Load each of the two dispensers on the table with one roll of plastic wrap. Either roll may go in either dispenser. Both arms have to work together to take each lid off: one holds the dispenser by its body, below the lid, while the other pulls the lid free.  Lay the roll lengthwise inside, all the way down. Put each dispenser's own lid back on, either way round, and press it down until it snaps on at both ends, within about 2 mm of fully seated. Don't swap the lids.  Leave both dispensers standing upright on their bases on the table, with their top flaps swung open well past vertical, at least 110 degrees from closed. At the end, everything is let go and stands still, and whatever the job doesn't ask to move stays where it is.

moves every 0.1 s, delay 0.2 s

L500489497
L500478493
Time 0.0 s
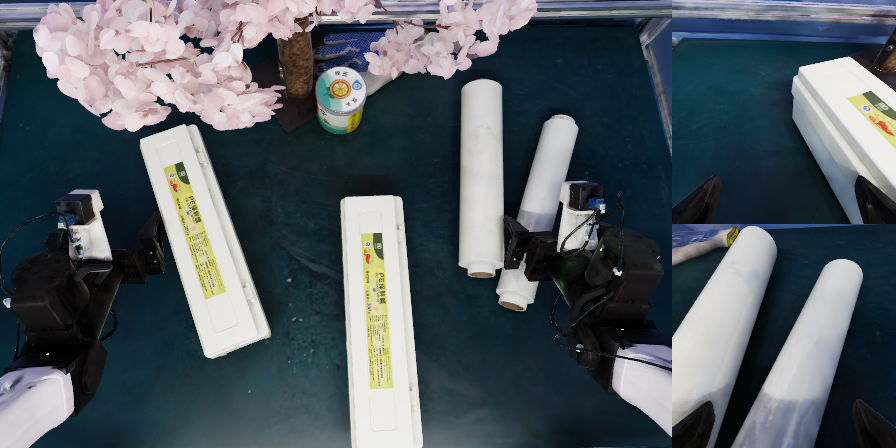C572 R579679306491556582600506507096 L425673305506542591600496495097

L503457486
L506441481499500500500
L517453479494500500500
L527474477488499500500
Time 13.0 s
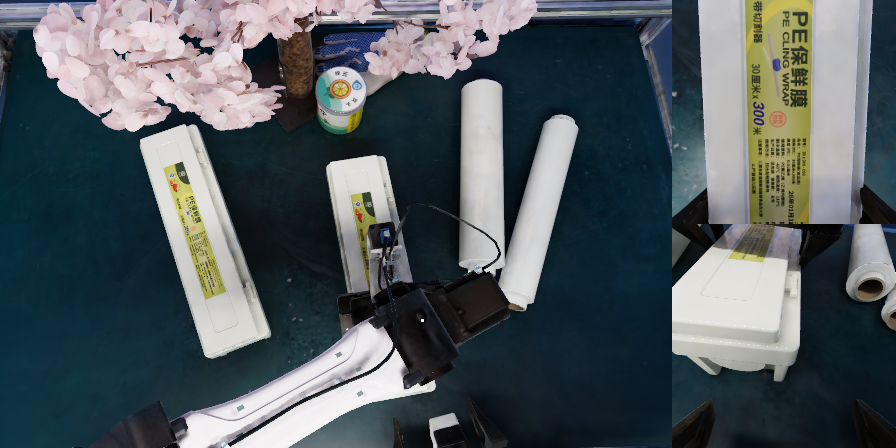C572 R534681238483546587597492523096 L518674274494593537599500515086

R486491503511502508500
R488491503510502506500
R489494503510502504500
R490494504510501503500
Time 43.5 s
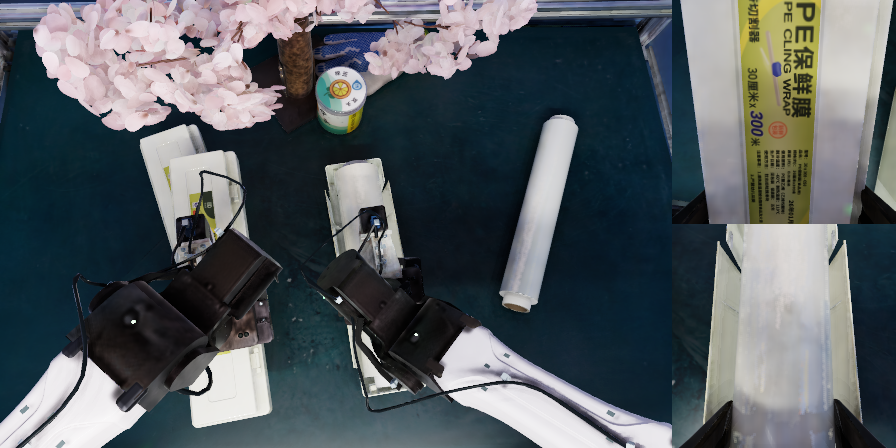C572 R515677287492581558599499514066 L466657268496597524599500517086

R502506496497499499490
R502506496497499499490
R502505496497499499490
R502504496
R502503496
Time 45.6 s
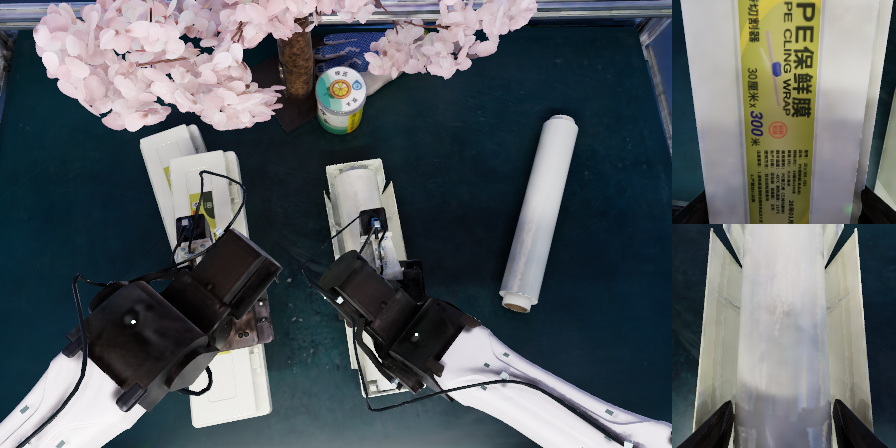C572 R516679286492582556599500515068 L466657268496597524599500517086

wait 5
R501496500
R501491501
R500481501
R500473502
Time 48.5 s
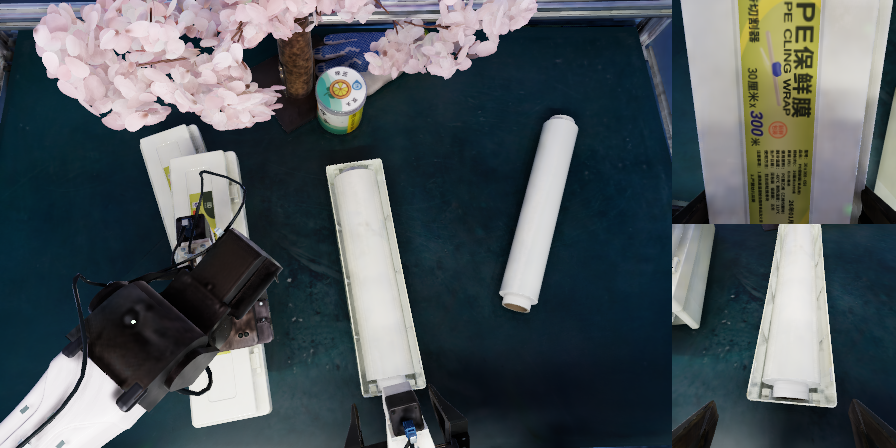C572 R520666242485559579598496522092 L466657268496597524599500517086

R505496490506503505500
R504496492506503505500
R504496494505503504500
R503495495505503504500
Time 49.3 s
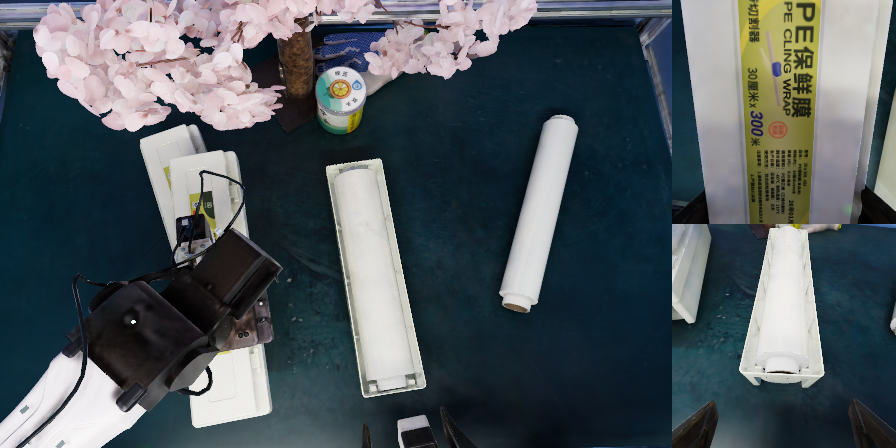C572 R523667236487553584598496518092 L466657268496597524599500517086

R500494500503502503500
R500494501502502503500
R500494501502501503500
R499495501502501502500
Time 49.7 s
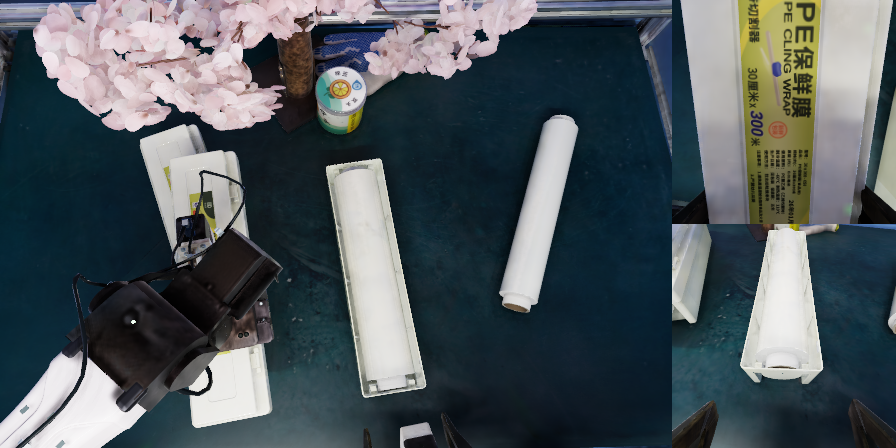C572 R523667235487552584598497517092 L466657268496597524599500517086

R499495500
R499497500
hold
hold
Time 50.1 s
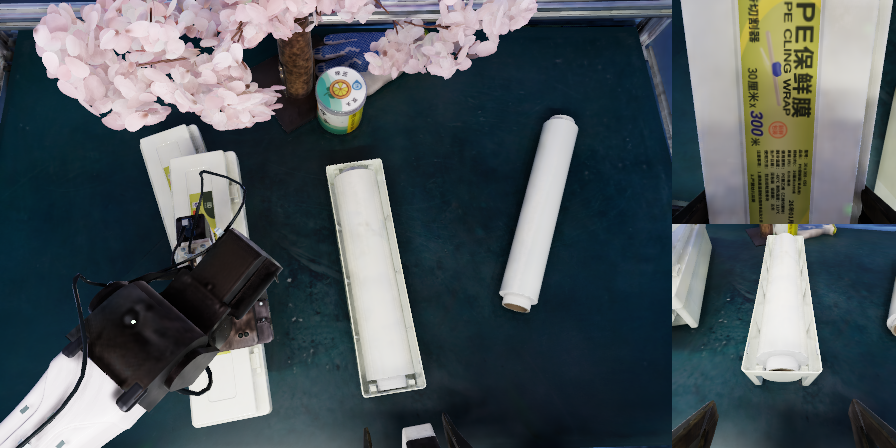C572 R523666235487551585599499516092 L466657268496597524599500517086

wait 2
L510500501
L521500502501500499490
L534500505501500498490
L543502505501500498490
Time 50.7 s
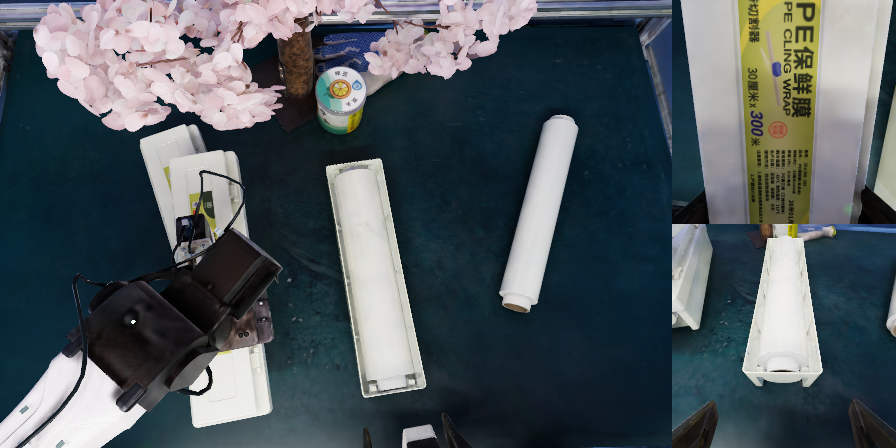C572 R523666235487550586599499516092 L467656268497597525599499517086

L543503506501498498490
L543503506502497497490
L543502507502497497490
L542502507502497498490
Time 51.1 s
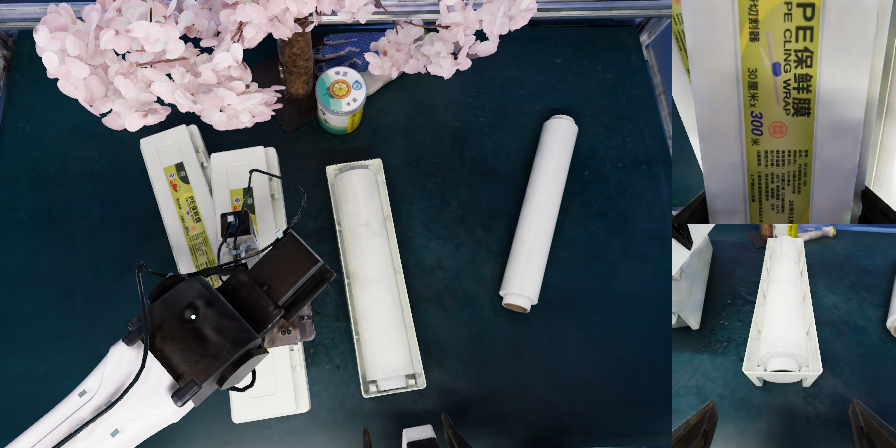C572 R523666235487550586599499516092 L480656269500597526599496514086

L543503507502497498490
L543505506502497499490
L541505506502498499490
L540509506502498499490
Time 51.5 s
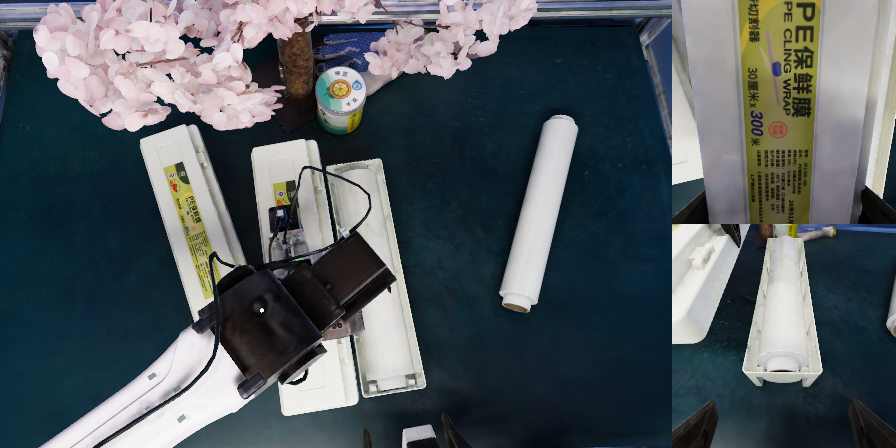C572 R523666235487550586599499516092 L494656271504596527599492514086

L536512505502498499490
L532513505
L527513504
L520514505501498500490
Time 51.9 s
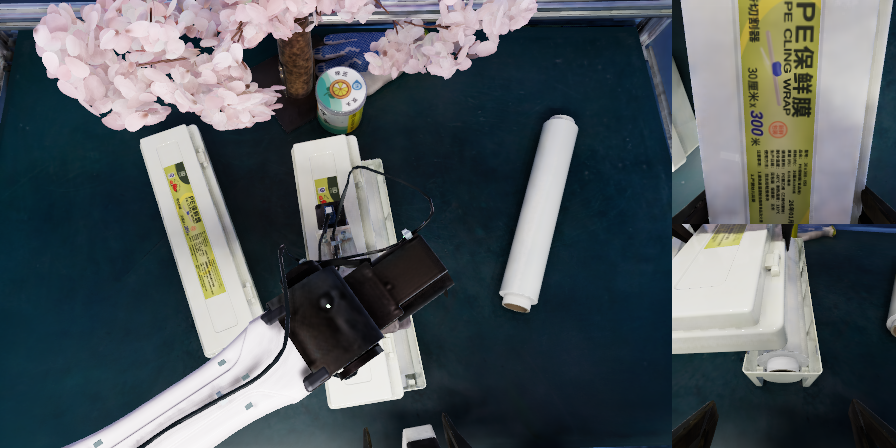C572 R523666235487550586599499516092 L507657272507596529598489514086

L512516503
L508517503
L507518502
L506518501
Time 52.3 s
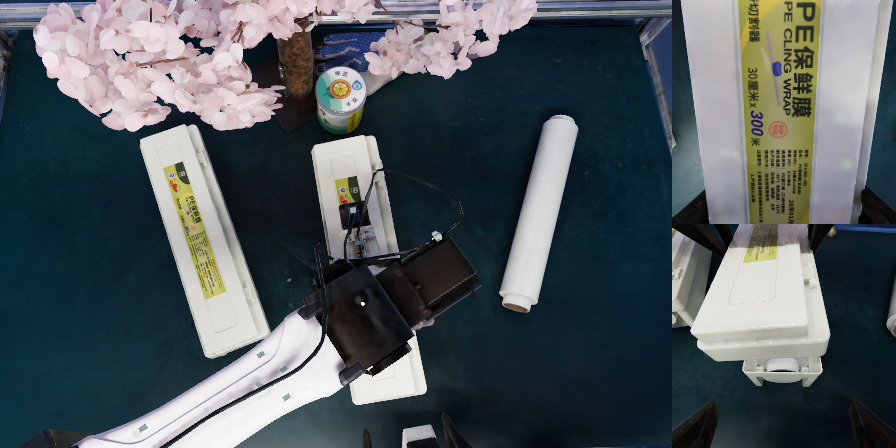C572 R523666235487550586599499516092 L513659274508595530598487515086

L504519500
L502520500
L500520500500499503490
L499520499500499504490
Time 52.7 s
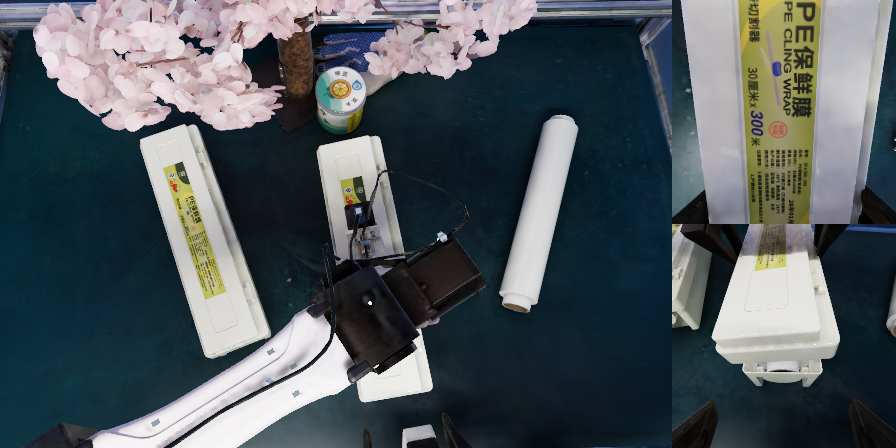C572 R523666235487550586599499516092 L515661274509595530598486515086

L499519499500499504490
L500517499500499503490
L499516499500499504490
L498515499499499504490
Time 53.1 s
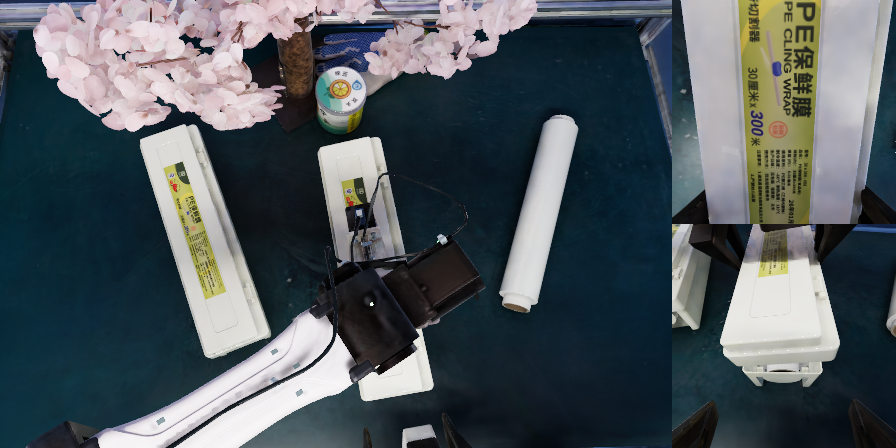C572 R523666235487550586599499516092 L515663274509595531598485515086

L498514499499500504490
L498514499499500504490
L498513499499500504490
L498512499499500503490
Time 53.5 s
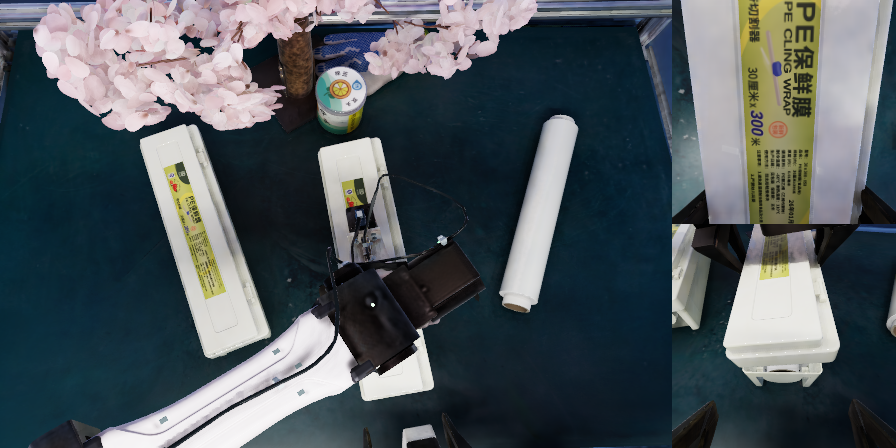C572 R523666235487550586599499516092 L516663274509595531598486515086

L498508498
L499503499
hold
hold
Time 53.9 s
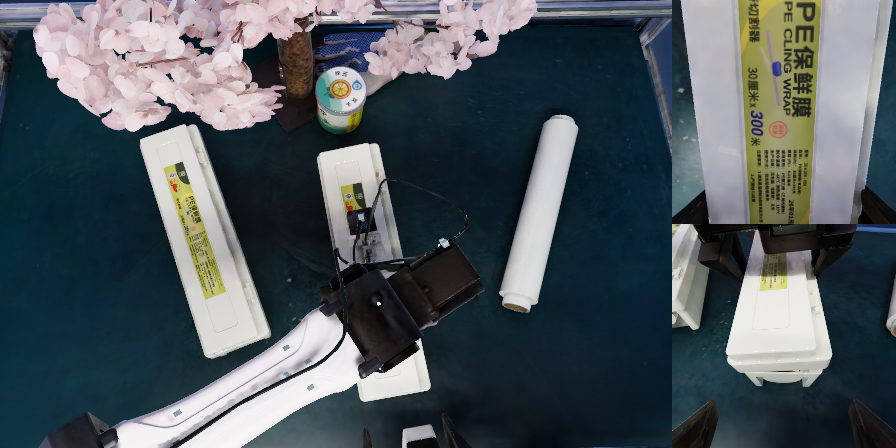C572 R523666235487550586599499516092 L515667274506595530598489515086

hold
L502501500501500500490
L503502499501501501490
L503503499
L502504499
L501502501
hold
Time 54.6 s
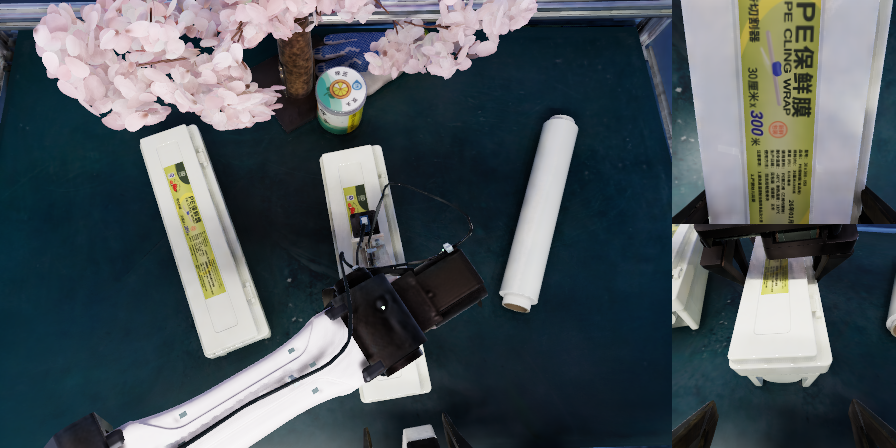C572 R523666235487550586599499516092 L516668274506595530598489515086

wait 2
L499503501499501501490
L498505501
L498508500499501502490
L499509499498501503490
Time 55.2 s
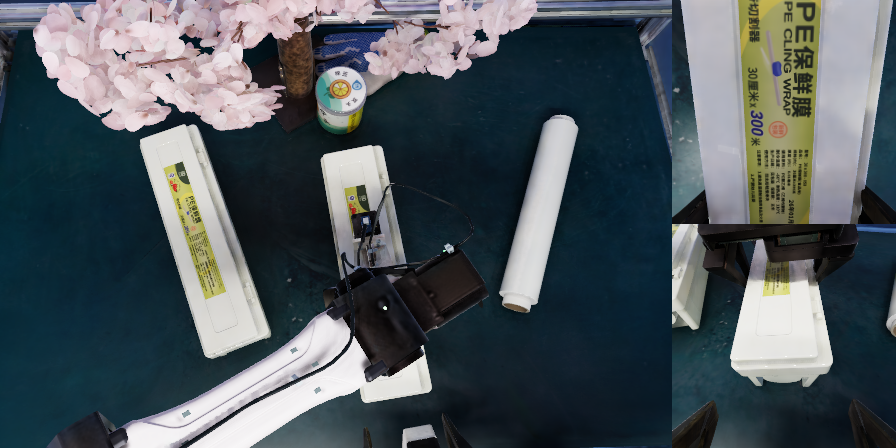C572 R523666235487550586599499516092 L516668274506595531598490515086

L498511499498501503490
L498511500498501503490
L499509499498501502490
L499509498498501502490
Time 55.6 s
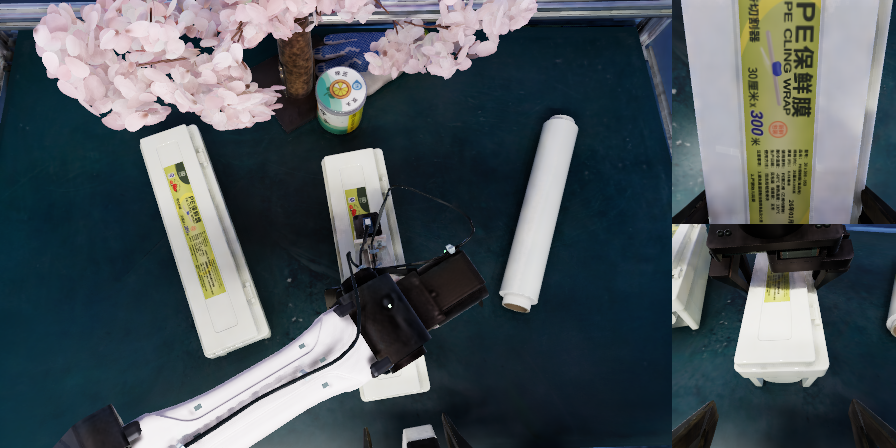C572 R523666235487550586599499516092 L516671274504595530599492514086

L499514496495501503490
L498519494493501503490
L498523491491501504490
L497525487489501504490
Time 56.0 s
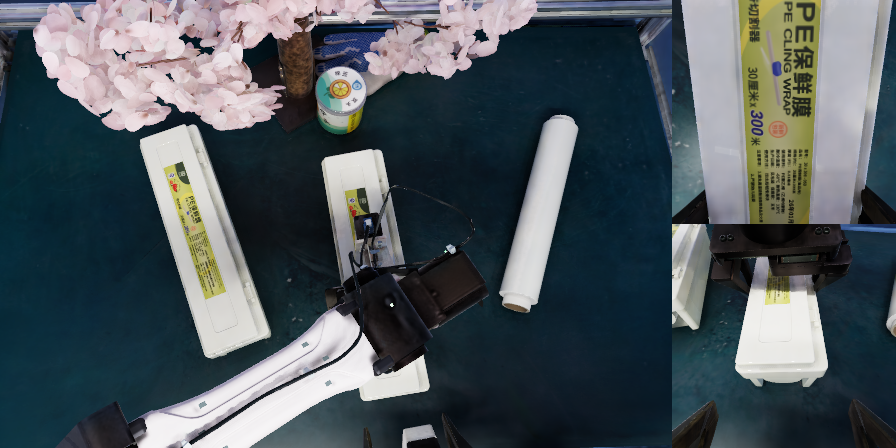C572 R523666235487550586599499516092 L516672274503595530599493514086

L496528485487501504490
L496534482485501504490
L495533483485501504490
L495532483486501504490
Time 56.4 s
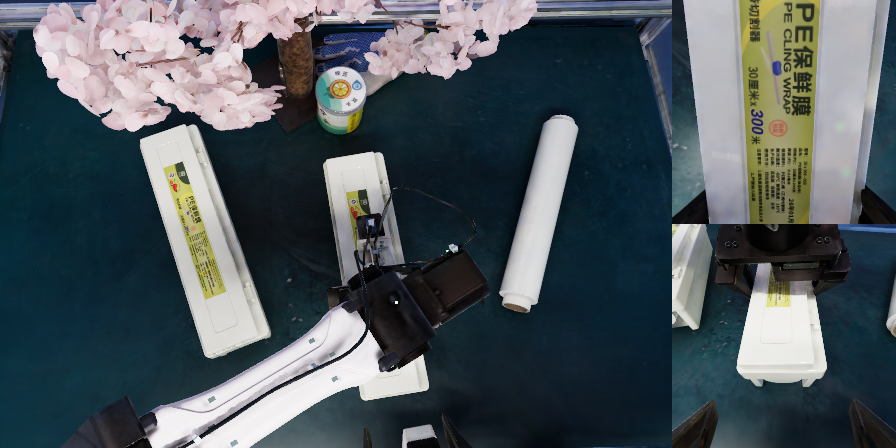C572 R523666235487550586599499516092 L516673274502596529599494514086

L493535481485501507490
L490539480484501510490
L488543479483502513490
L485546477483502514490
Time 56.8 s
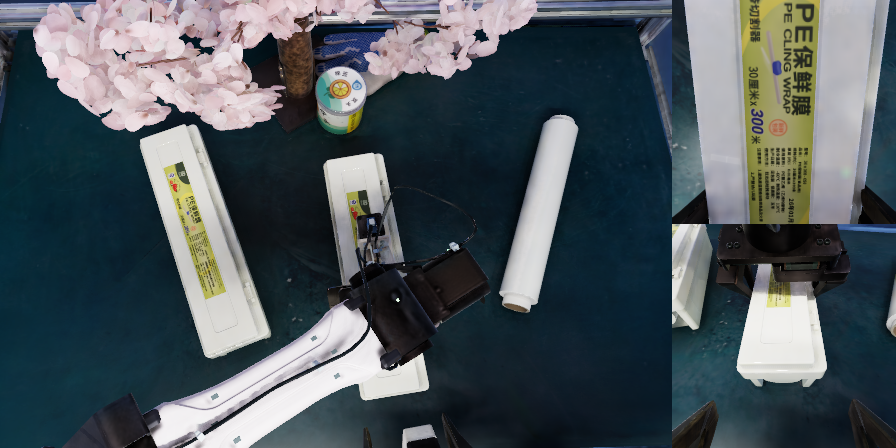C572 R523666235487550586599499516092 L516674274501596528599495514086

L482550476482502516490
L480553474481502517490
L480552474481502516490
L480552474482502515490
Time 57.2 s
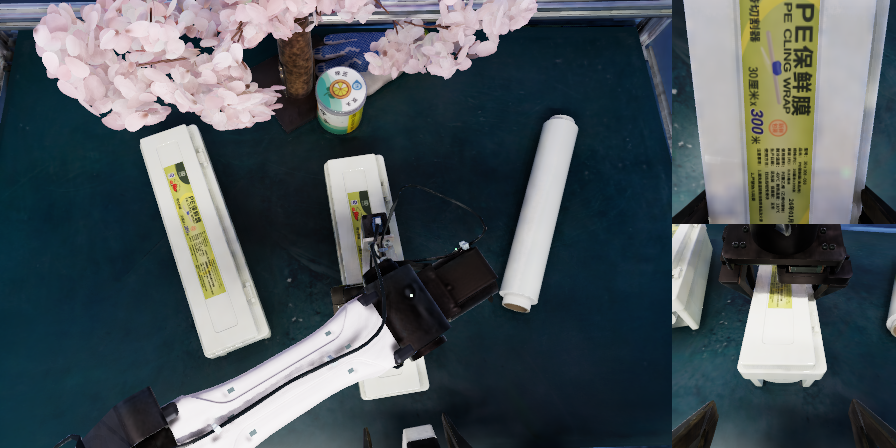C572 R523666235487550586599499516092 L516674274496596527599501514086

L483543479485501511490
L487534484489501508490
L491525488492501506490
L494516492494501503490
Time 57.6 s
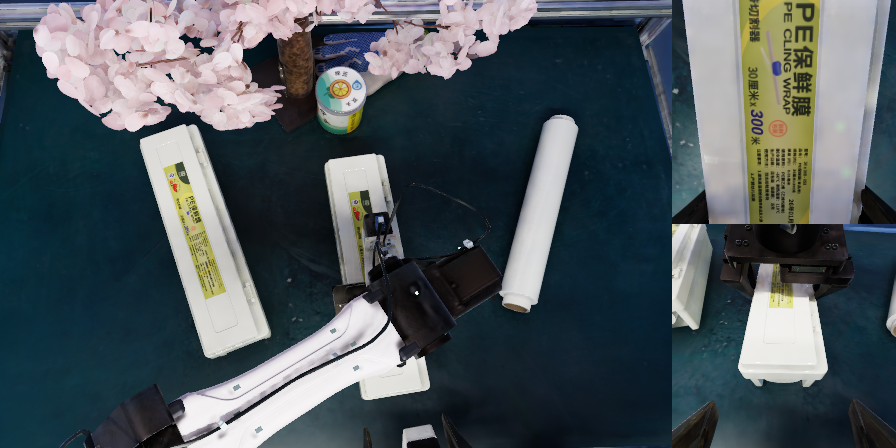C572 R523666235487550586599499516092 L517674274495596526599502514086

L498507496497501500490
L502498500500500498490
L502499500
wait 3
L501499500499501498514
L501499500499501498511
L501499499499501498510
L499499498
L498498498
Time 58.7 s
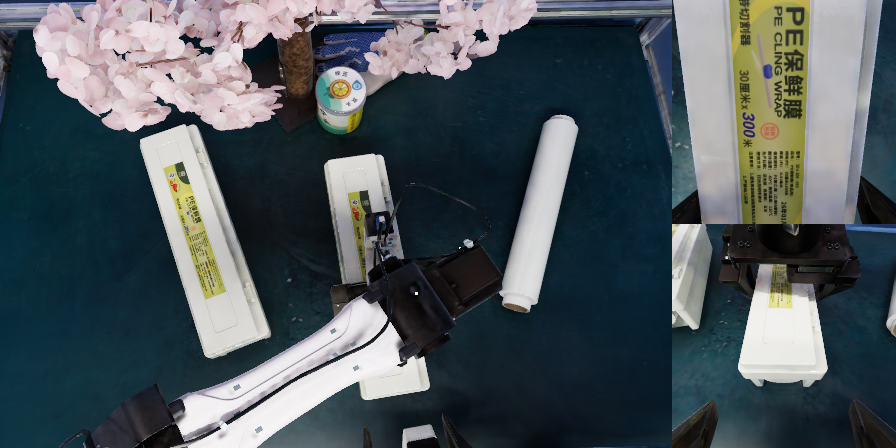C572 R523666235487550586599499516092 L517674275496596527599500514095

L499497498
L499489498
L499481499
L497468500500499498500
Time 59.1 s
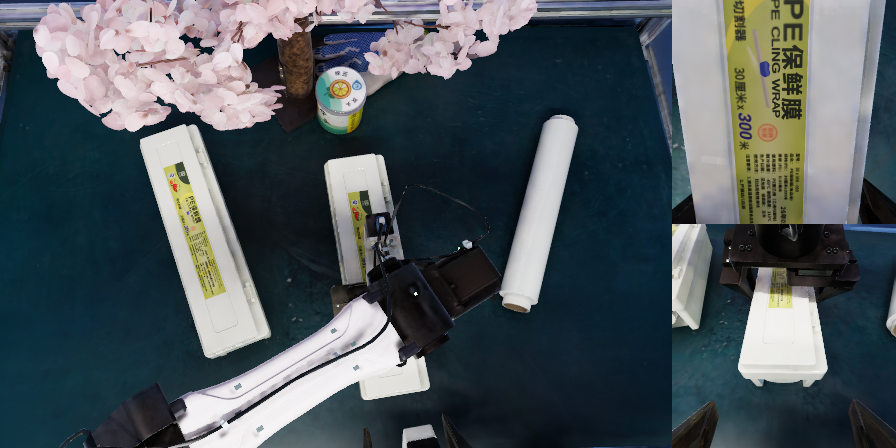C572 R523666235487550586599499516092 L517675275496596526599500513096

L497455502502499495500
L491460504504499488500
L486469505506498483500
R498500505 L484480507507498479500
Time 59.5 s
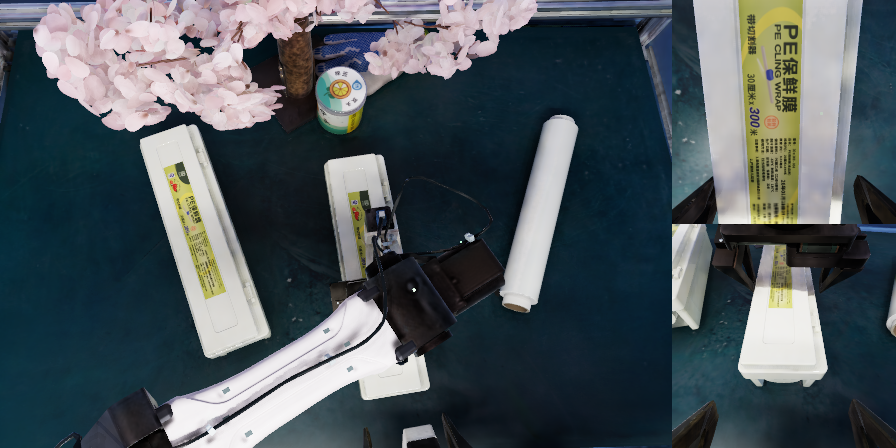C572 R523666235487550586599499516092 L517668275499596527599497514096

R497500510 L491487511509498475500
R494500519 L499489514510499472500
R492498526 L503488515511500471500
R491496519 L511485515509501477500
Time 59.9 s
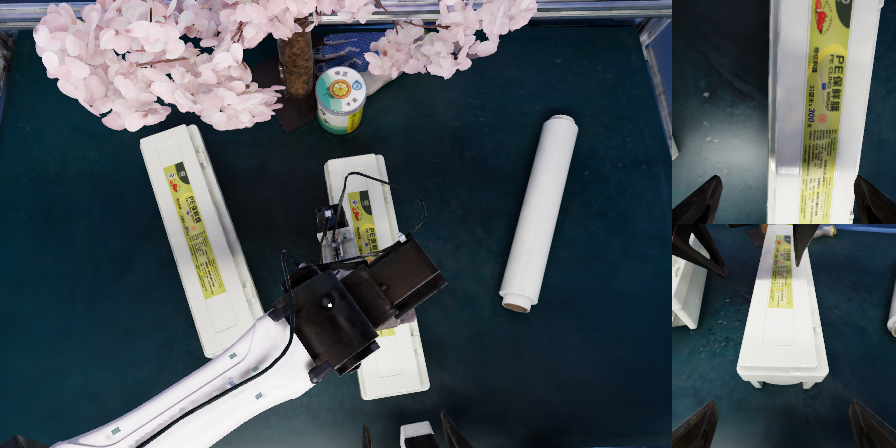C572 R523667237488550586599497516092 L507664275513594531597481517096

R488495517501497503500 L512483515509501478460
R487496516501497503500 L512484514509501478460
R488497517501497503500 L504488510508500480460
R490495513501498503500 L506486509507500484460
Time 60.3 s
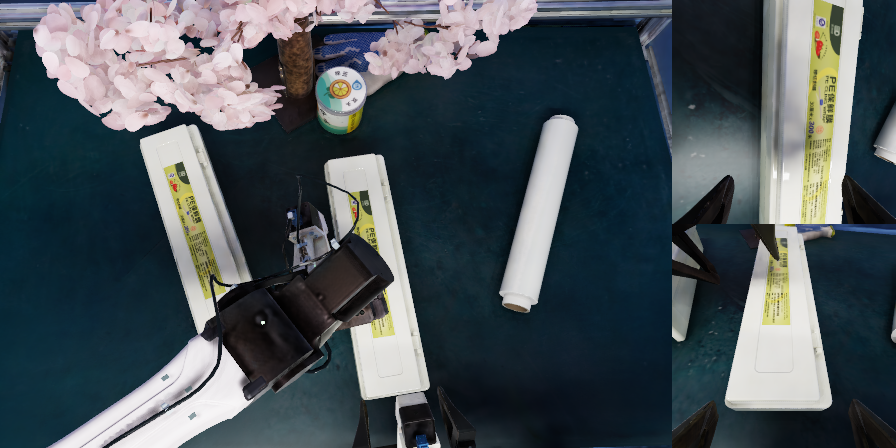C572 R522668243489551586599496515092 L504663277530587538591461516067

R489496506500497503500 L509483511507501483460
R491497503500498504500 L508484510507501483471
R493499503500499504500 L502487509507500483487
R495500503500499504500 L503486509507500484500
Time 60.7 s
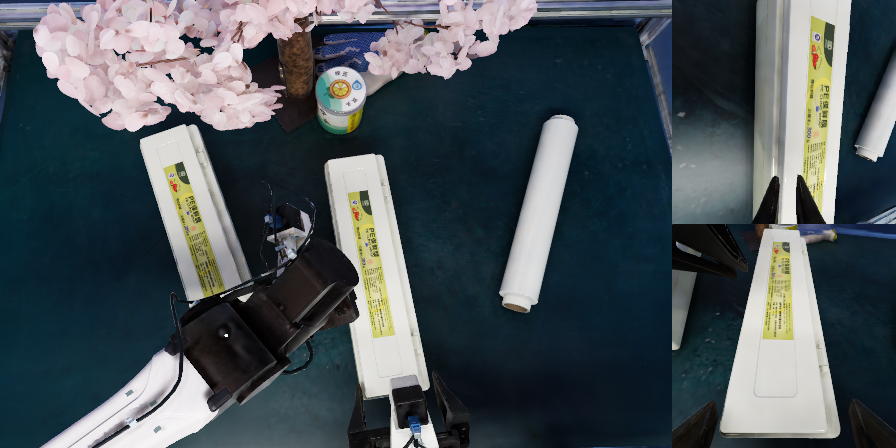C572 R521668248489550586599495516092 L502662278541581542585449515007

R495500503500500503500 L506484509507501484500
R496501503500500503500 L506483510508501484500
R495500502500500503500 L507484508507501486500
R496500502 L507484507506501488500
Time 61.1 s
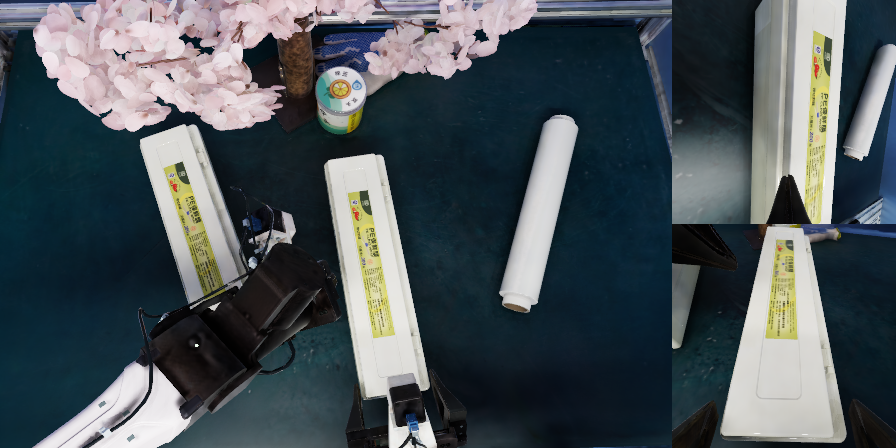C572 R521669248488550586599496517092 L500662279549574546579440514000

R496500502 L508484507505501489500
R497500501 L508486506504500491500
R497500501 L507488505503500493500
R497500501 L507489504503500494500
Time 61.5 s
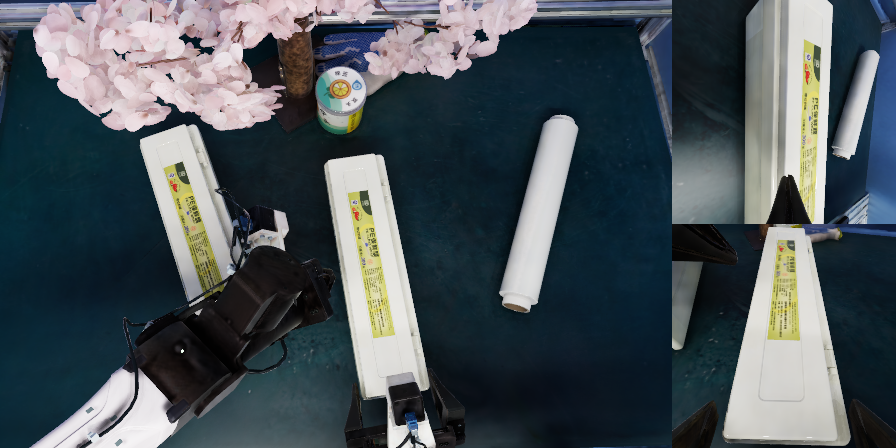C572 R520669248487550586599497517092 L499661280554569548574434512000

R498499501 L506490504503500495500
L506490504503500495500
L505491503502500496500
L503494502501500497500
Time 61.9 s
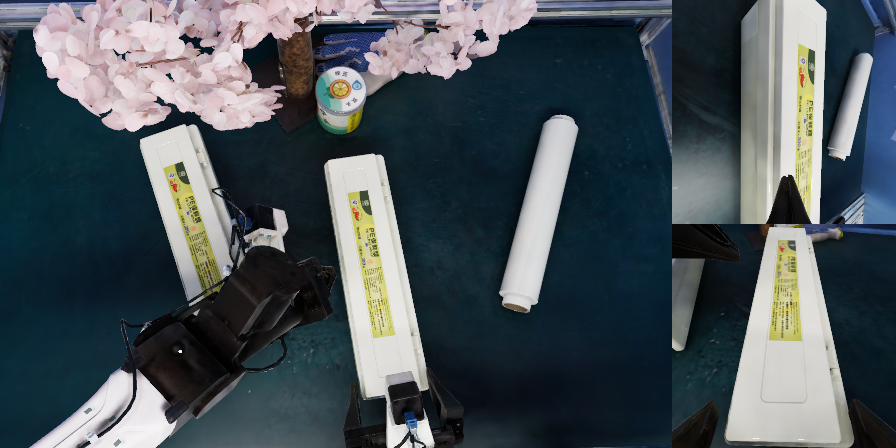C572 R520669248487550586599498517092 L500660281556567549572432511000

L502497501
hold
hold
hold
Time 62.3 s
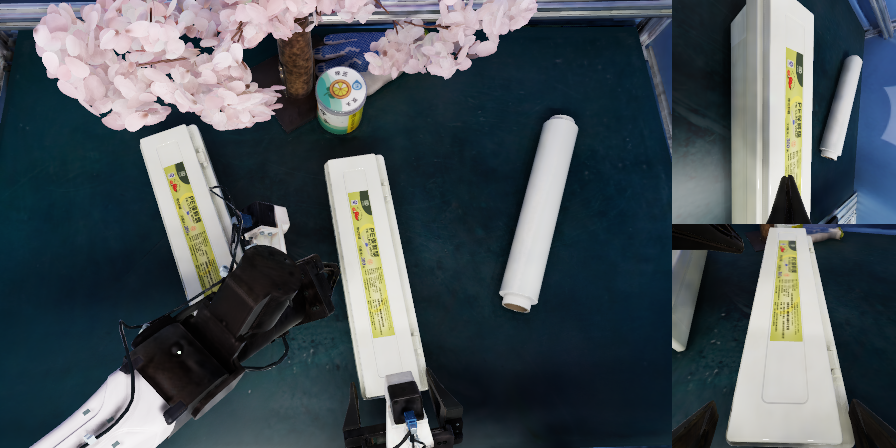C572 R520669248487550586599498517092 L501658281558564550570429510000

hold
R500500501500500500473
R501499502500501500473
R500499501500501501486
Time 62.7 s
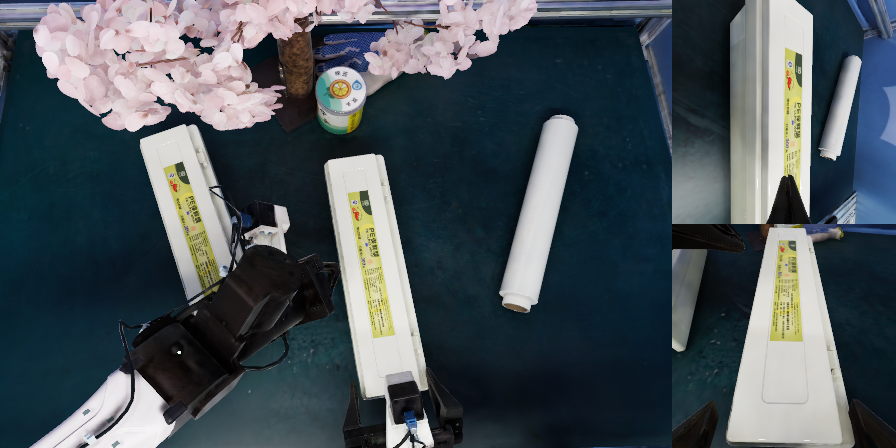C572 R520669249487550586599498517085 L501658282558564550570429510000

R500499501500501501494
R501496501499500509494
R501493501498500516494
R502491501497500523504
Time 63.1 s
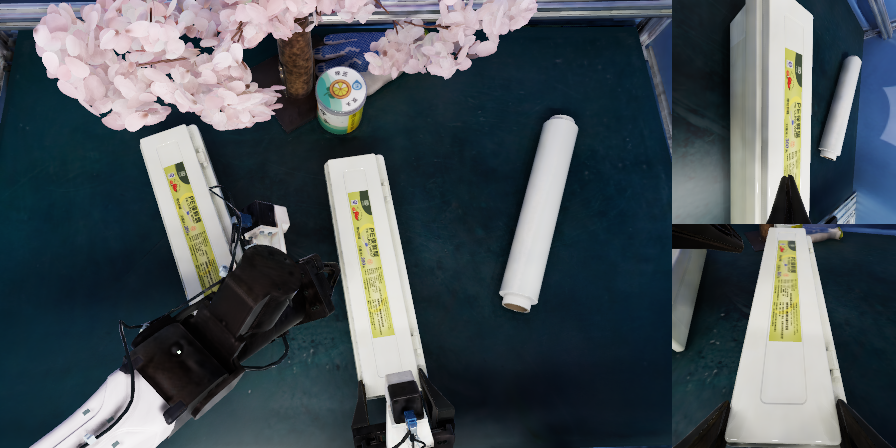C572 R520669249487550586599498516072 L501658282558564550570429510000

R501491501496501525500
R501491501496501525500
R501491501496501526500
R502491501496501526500
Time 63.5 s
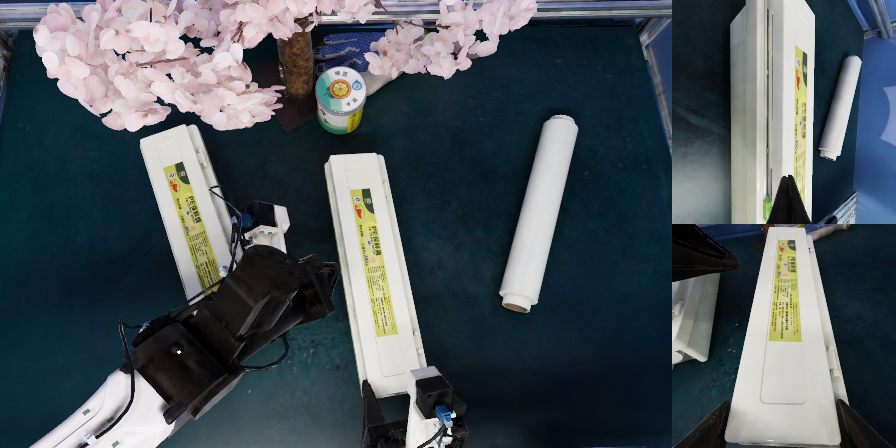C572 R521667249475549584596521517072 L501658282558564550570429510000

R503491501496501527500
R503492502496501527500
R503492502496501528500
R504492502495501527500 L503502501
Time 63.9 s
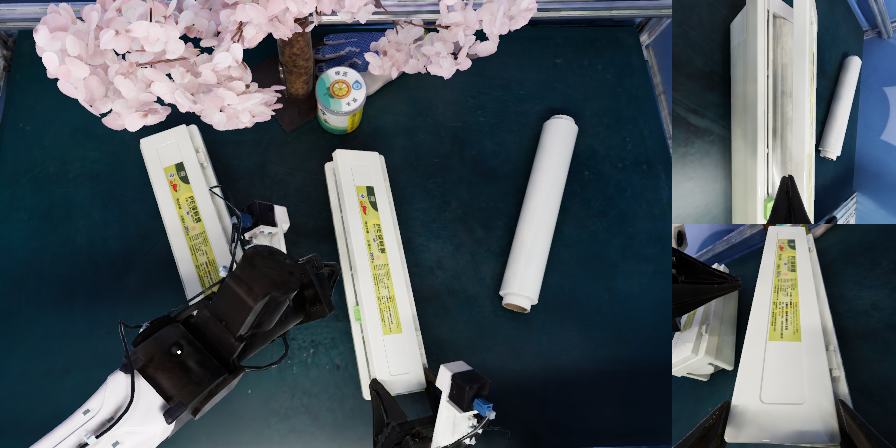C572 R522665249463544582588546516072 L501658282558564550570429510000

R504493502495501527500 L507504501
R502495501496501519500 L512506502
R500497501497502512500 L518507502
R498498501498502507500 L521506504
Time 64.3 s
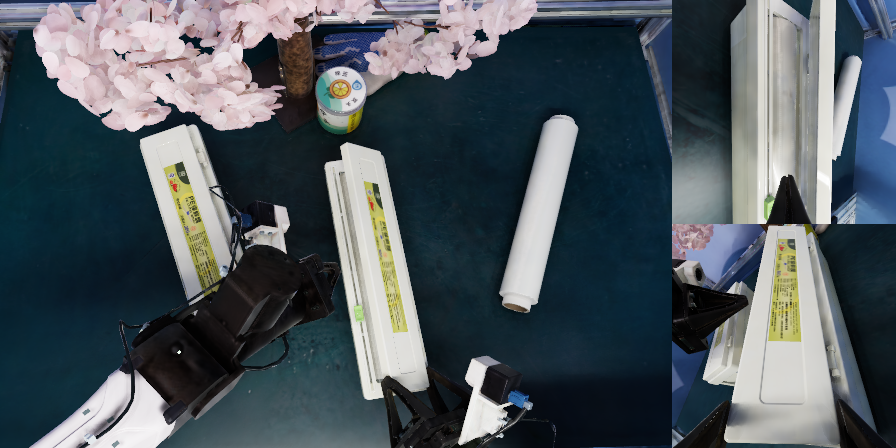C572 R524663249452536580573567513072 L501658282558565550570429510000

R498496501498502506500 L522502505
R498497501499502506500 L518499507503498499500
R498497501499502506500 L515497507503498499500
R499497501499502505514 L512496506503498499500
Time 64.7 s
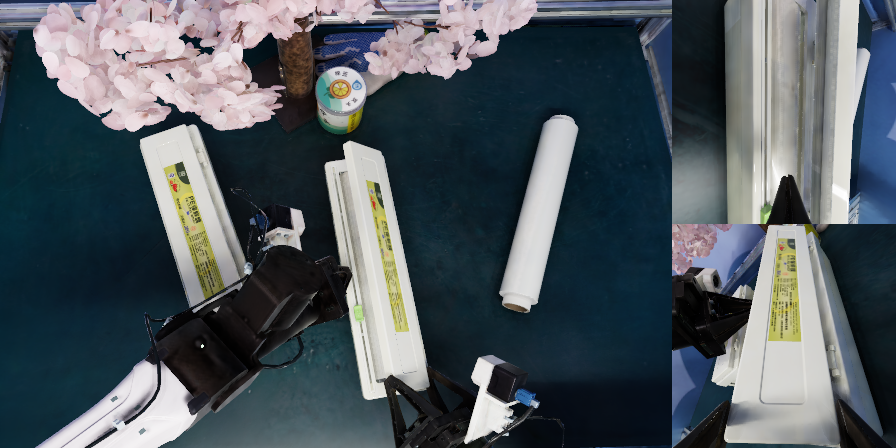C572 R524662249450535579570570513072 L505662281558566547571430511000

R499497501499501503511 L509496506502498499500
R504496486500501501506 L508496505
R508496471501500498500 L508495505
R510495468501499496500 L508496504
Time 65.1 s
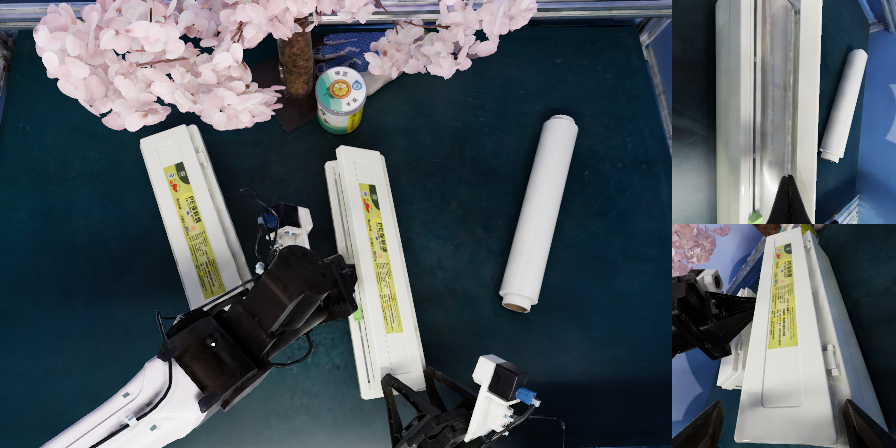C572 R524662249450534580566574509083 L507661282558566548571430511000

R511496479503502488515 L511494503
R511497491506506480515 L513493503
R508497495508505475508 L521488504
R505500495508503472500 L526486504
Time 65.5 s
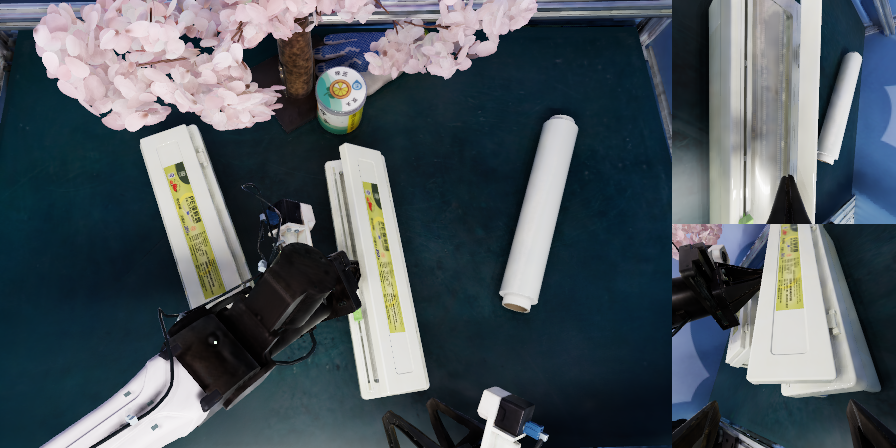C572 R524661240448536578567573511092 L509659283558565549570429511000

R507500497508502472500 L532489504
R506497498508501472500 L534494504
R504497497509500471500 L534502504499498503500
R504498497509500470500 L534507504499498503500
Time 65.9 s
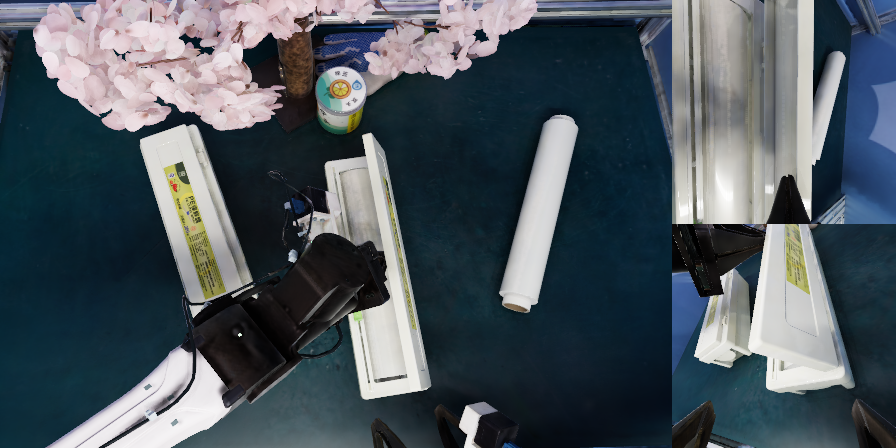C572 R524663237461544581584553512096 L518653284560563550569428509000

R504497497509499470500 L530512504499498503500
R505496497509499470500 L527514504500498502500
R505495497508499470500 L521514504500498502500
R505495496508499469500 L518513504500498502500
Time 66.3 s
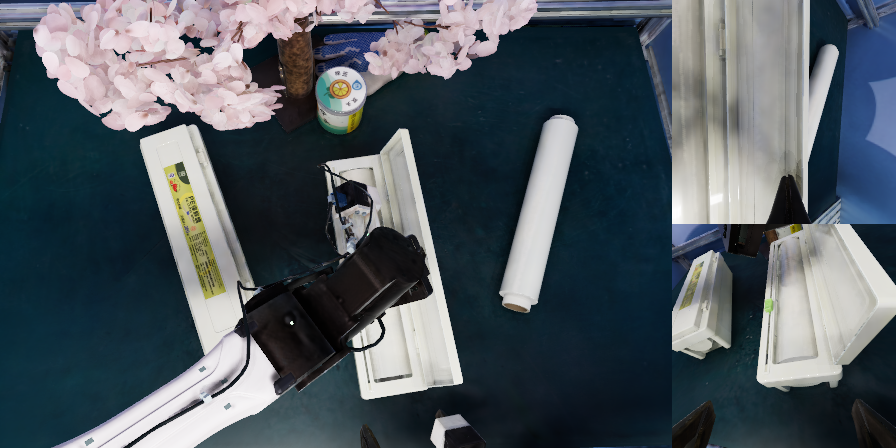C572 R522664236474548584595529513096 L529654285560564549569428509000

R507494498506498476500 L515509504
R509494499505498483500 L512507503
R510494500503498488500 L497503499500497504540
R507494499503498491500 L484499497499496507540
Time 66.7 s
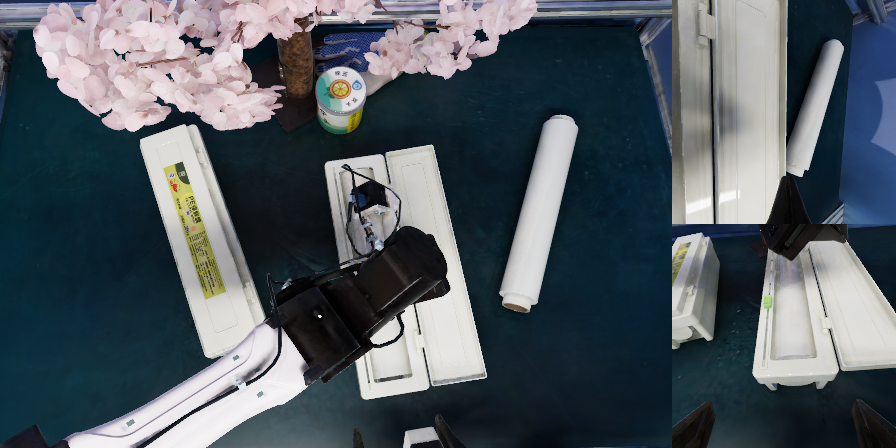C572 R521664235484548587599508513096 L533657286559565548570429510000

R505495499502498492500 L470494494498496510540
R504495499502498492500 L460487492498496512540
R503495499502498493500 L454481491498496513540
R503497500501498494500 L462488495499496511532
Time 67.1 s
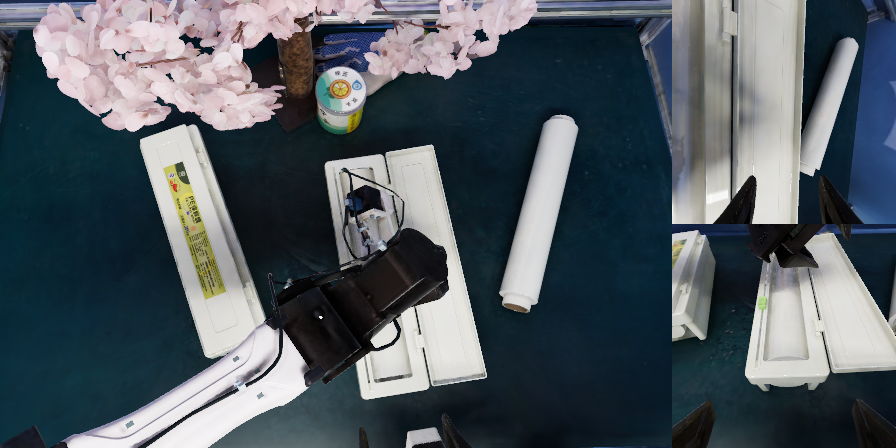C572 R522664235486547587599504513096 L530658285554570547574434513055

R503499500501499496500 L460496495498496513516
R502499500 L457500493497497515507
L450498493497497517500
L460496494499497513500
